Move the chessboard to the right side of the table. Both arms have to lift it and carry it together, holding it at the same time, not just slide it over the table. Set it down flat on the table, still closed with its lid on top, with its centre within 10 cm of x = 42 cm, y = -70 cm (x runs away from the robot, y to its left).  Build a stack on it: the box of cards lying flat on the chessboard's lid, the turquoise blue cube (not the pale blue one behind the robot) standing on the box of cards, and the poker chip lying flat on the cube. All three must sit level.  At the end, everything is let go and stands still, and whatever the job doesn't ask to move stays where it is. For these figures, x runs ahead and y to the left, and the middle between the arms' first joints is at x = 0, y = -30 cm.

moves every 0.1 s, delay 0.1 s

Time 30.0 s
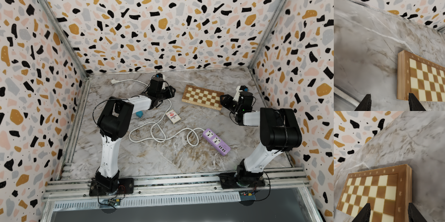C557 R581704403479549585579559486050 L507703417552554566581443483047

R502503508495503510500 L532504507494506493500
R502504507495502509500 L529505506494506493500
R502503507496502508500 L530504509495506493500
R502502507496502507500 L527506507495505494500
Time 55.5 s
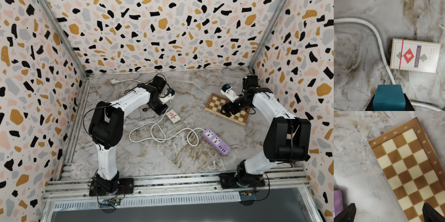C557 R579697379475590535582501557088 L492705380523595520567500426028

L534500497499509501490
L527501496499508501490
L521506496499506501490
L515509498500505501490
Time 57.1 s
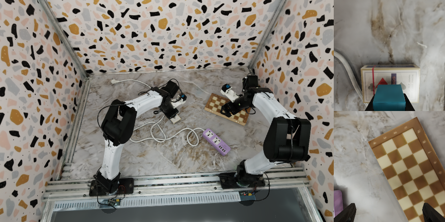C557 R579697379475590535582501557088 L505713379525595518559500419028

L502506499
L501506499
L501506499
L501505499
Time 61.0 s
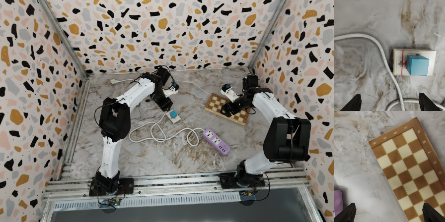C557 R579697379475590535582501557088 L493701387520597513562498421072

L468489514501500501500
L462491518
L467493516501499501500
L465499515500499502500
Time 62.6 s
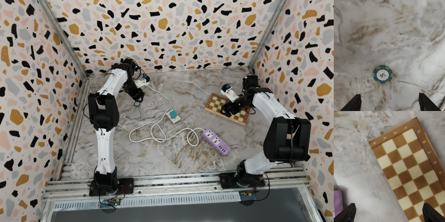C557 R579697379475590535582501557088 L454705404514598510568498427072

L492522503
L492524501
L492521500
L492519501
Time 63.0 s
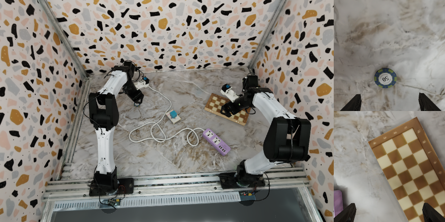C557 R579697379475590535582501557088 L453710405514599510568498426072

L492516501
L492516500
L492517499
L492516499
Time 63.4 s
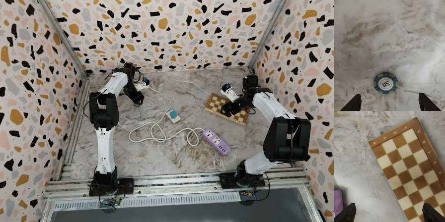C557 R579697379475590535582501557088 L453713405514598511568498426072

L492515499
L492514499
L492512498
L492510498
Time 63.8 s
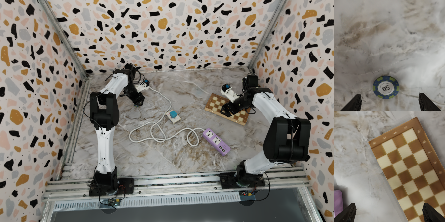C557 R579697379475590535582501557088 L453715405514598511568499426072

L492509498
L492509498
L492509498
L492508498
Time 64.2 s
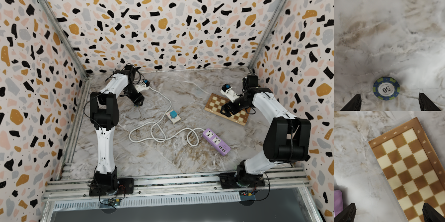C557 R579697379475590535582501557088 L453716405514598511567499426072

L494505499
L497501499
hold
hold
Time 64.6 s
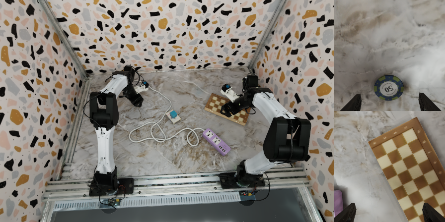C557 R579697379475590535582501557088 L451718405512599510568499427072

hold
L501498500
L501498500
L501498500
L501498500
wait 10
L500502501
L500505501
L500511501
L501516501
L501515501
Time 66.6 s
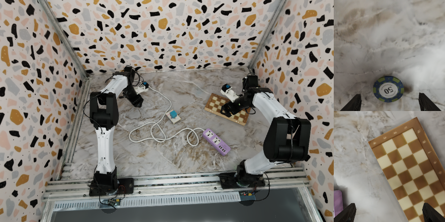C557 R579697379475590535582501557088 L451719404512599510568499426072

L501513502
L501510503501499499486
L500509502500499500486
L500508501500500500492
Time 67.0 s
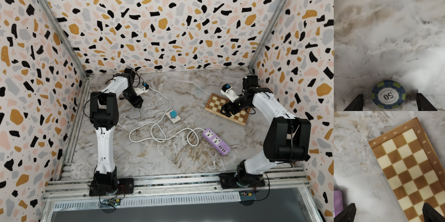C557 R579697379475590535582501557088 L451721405512599511568500426063

L501507501
L500507500
L500507500
L500507500499499500471
L501506500499500500471
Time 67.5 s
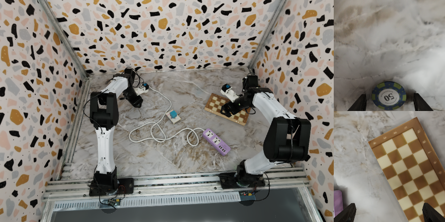C557 R579697379475590535582501557088 L451721405512599511568500426052

L500506500499500500485
L500506499499500500490
L499506499499499500490
L500506499499499500490
L500496500
L500485501
L502469500
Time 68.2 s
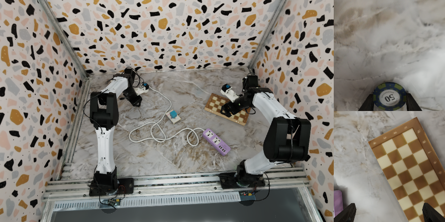C557 R579697379475590535582501557088 L451721405512599511568500426040

L504453500
L516450492499501500490
L527454483
L538465474498503500490
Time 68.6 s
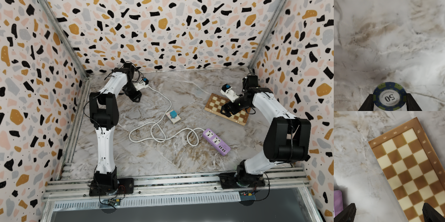C557 R579697379475590535582501557088 L453713407513598512568500426040

L542467472
L539467476502502500490
L535470478
L534474479502500500490
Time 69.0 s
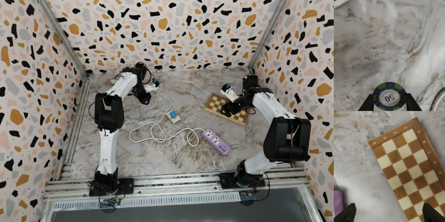C557 R579697379475590535582501557088 L468708399513599508563498422040

L533477478
L535476478502500500490
L535474479502500500490
L535474479
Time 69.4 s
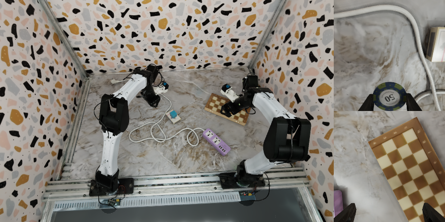C557 R579697379475590535582501557088 L481707393513599507561498420040

L535473479503500500490
L536471481503500500490
L536469483504500499490
L535472485504500499490
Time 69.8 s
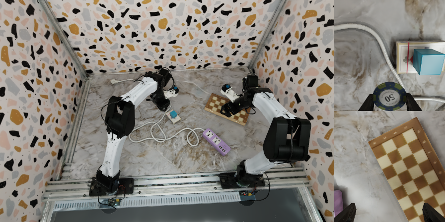C557 R579697379475590535582501557088 L494705386513599506558498418040

L530482485503499499490
L525488486
L516496492
L510502497502498500490
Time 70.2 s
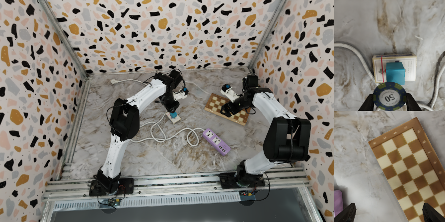C557 R579697379475590535582501557088 L505702381514599507556498417040

L506506501
L504509501
L502505501
L501504502
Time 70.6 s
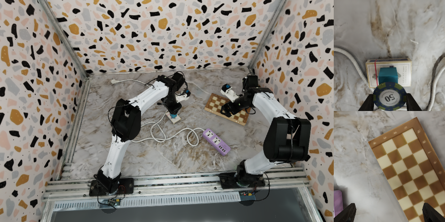C557 R579697379475590535582501557088 L507705380514599508556499417040

L501505502
L500507501
L501507501
L501505501
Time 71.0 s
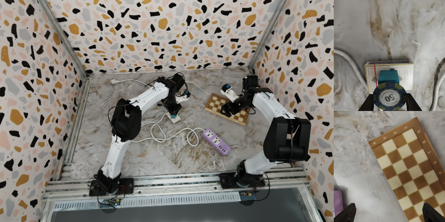C557 R579697379475590535582501557088 L507707380514599508556499417040

L501503502
L501502502
hold
hold
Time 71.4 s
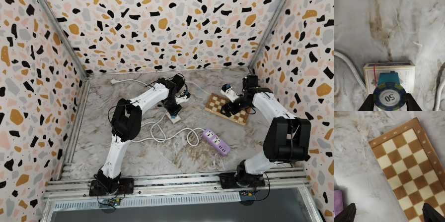C557 R579697379475590535582501557088 L507708380514599509556499417040

hold
hold
hold
L500500499500500501533
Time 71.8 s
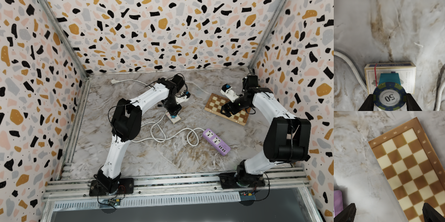C557 R579697379475590535582501557088 L507708381514599509557500418040

L500500499499500501533
L500499500499500501521
hold
L500496501
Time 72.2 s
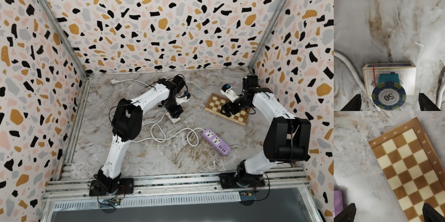C557 R579697379475590535582501557088 L507709380513599509557500418072

L500495501
L500490501
L500485500
R492500500 L499473501
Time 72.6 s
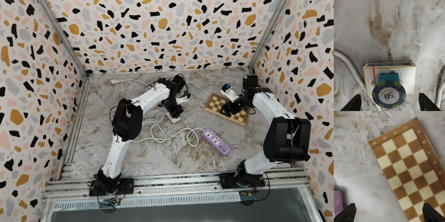C557 R579697379475590535582501557088 L507708380513599508557500418072

R484501501 L496463500
R471502502500500499500 L487466499500498500500
R461502503 L477474496499496501500
R458503502499501498500 L470482494498495501500
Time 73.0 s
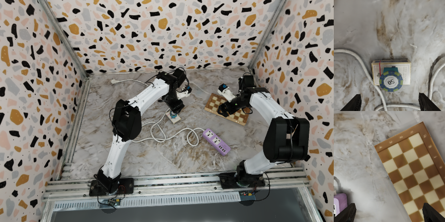C557 R573697379474590535581501558088 L507699381514598510557500418072

R460504503499503498500 L460481496499493500500
R461505504498504498500 L456480499501491499500
R461503507499505498500 L455482500502491498500
R472499509501505499500 L469485501503493498500
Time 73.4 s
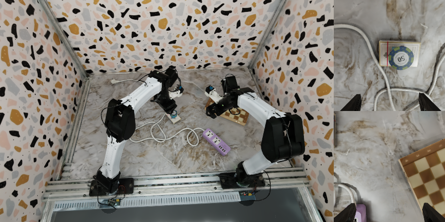C557 R558699378475592531580502560088 L496697379510599507563499422072

R471498509502505499500 L471488502504494497500
R468498509501505499500 L469490503504494497500
R461499510501504498500 L462490501504493498500
R468499508501503499500 L468488505505494497500
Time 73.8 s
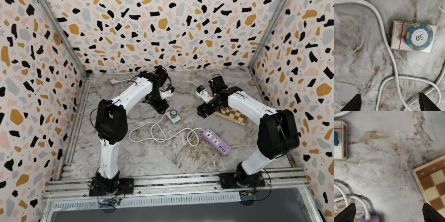C557 R547699379476592531581502559088 L485697378509599507569498428072

R469500507501504499500 L469487504505494497500
R467500507501504499500 L468488503505495497500
R461500508501504498500 L463490501504494498500
R468500505501503498500 L469490502504495498500
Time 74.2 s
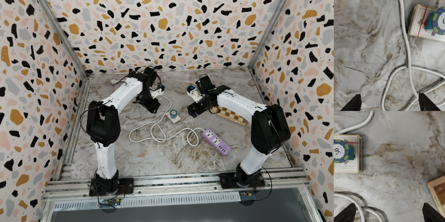C557 R535700380476592530581502559088 L474696379509599508575499434072

R469501504500503498500 L469490502504495498500
R468501505500504498500 L468490501504496498500
R463502506500504498500 L463491500504495498500
R470502503500503498500 L469490501504496498500
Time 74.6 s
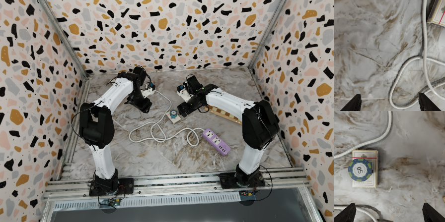C557 R522700381476592530581502559088 L463696379508599509580499440072

R475504501499503497500 L472491501504496498500
R481505502499503497500 L476492500504498498500
R482506503500503497500 L477493498503498498500
R484507501500502497500 L478492499503498498500
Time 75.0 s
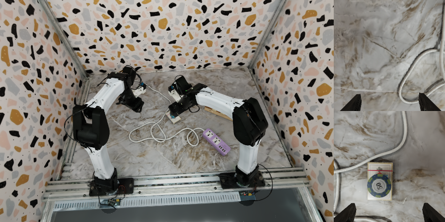C557 R513701381476593529581502559088 L454695379507599510584499445072

R486505500500502497500 L483491499504498498500
R491503501 L489492498504500498500
R495504502 L491493497503500498500
R497507501 L492492498503500498500
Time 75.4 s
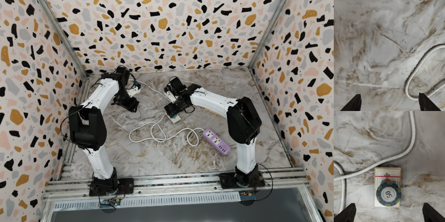C557 R508702381477593529581502558088 L448695379507599511586500448072

R497509501 L491493499503499498500
R495509501 L490493498503499498500
R496507502 L492493498503500498500
R496507502 L495493497503501498500
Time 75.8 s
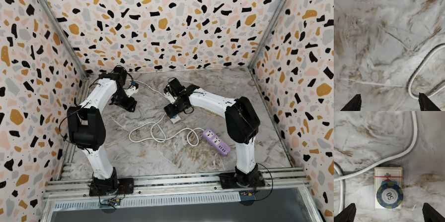C557 R508704381478593528582502558088 L446695379506599511586500450072

R497507503 L498492497503501498500
R498506502 L499492497503501498500
R499506501 L499493498503501498500
R500506501 L500493498503501498500
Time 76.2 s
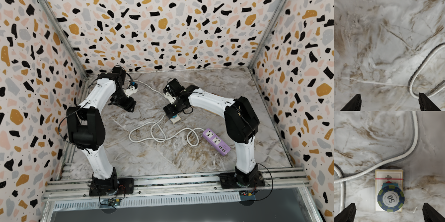C557 R507704381478593529582502558088 L445695379506599511587500450072

R500506500 L500493499503501498500
R500506500 L501496500502501498500
R500506499
R501505499
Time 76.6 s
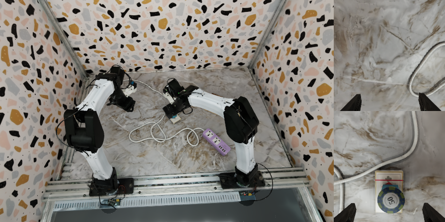C557 R507705381478593530582501558088 L444693378508599514586500449072

R502504500
R501502500
hold
hold
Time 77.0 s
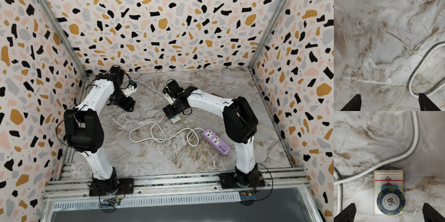C557 R507706381479593530582500557088 L445693378509599514586500449072

hold
R500503499
R500507499
R500514498
R500519498
R499523499
R497523500
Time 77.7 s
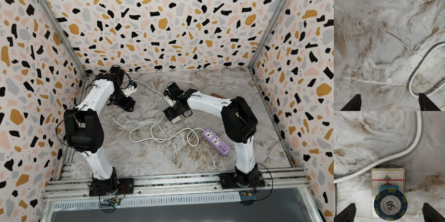C557 R508710380480594529582500557088 L445693378509599514586500449072

R496522502
R495520503
R496515504
R496511504
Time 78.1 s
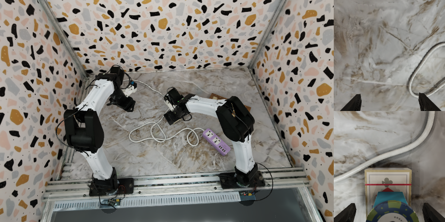C557 R508719379481594528582499557088 L445693378509599514586500449072

R496504504502500502486
R497501503501500501486
R499501501500500501492
R499501500
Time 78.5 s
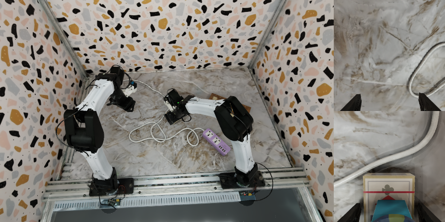C557 R507721380479593530582500557075 L445693378509599514586500449072

hold
hold
R500502499499500500467
R500501499499500500467
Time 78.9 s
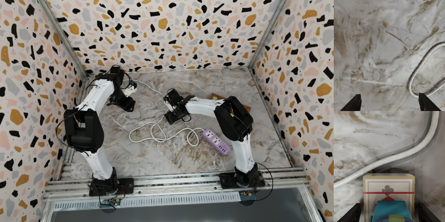C557 R507721380479593530582500557067 L445693378509599514586500449072

R501501499499500500483
R501501499500500499489
R501501499500500499489
R501501499500500499489
R501496499
R501491499
R505483500
R509474500
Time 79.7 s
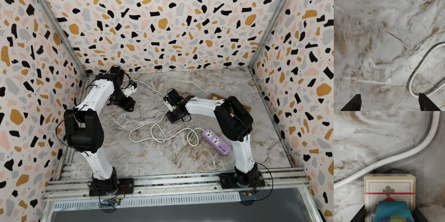C557 R507721380479593530582500557053 L445693378509599514586500449072

R521465502
R529457504
R540455507
R542457509504498503490
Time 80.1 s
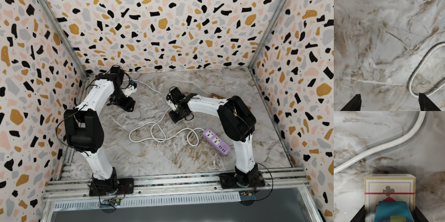C557 R513718380483595527583499556053 L445693378509599514586500449072

R538464506504497503490
R536471505503496503490
R536474504503495503490
R537474505504495504490
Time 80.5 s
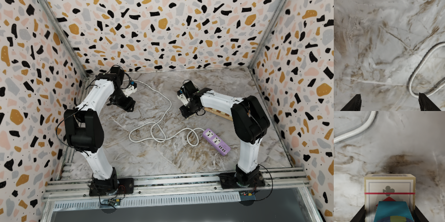C557 R528712383484595527584499554053 L445693378509599514586500449072

R538474506505495504490
R537474507505494504490
R535475507506494504490
R536477507505494503490
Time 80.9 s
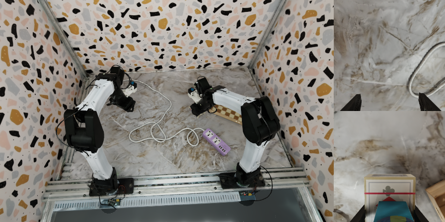C557 R542711385484595526585500553053 L445693378509599514586500449072

R537479506505494503490
R536480507506494503490
R537481506506494503490
R537481506506494503490
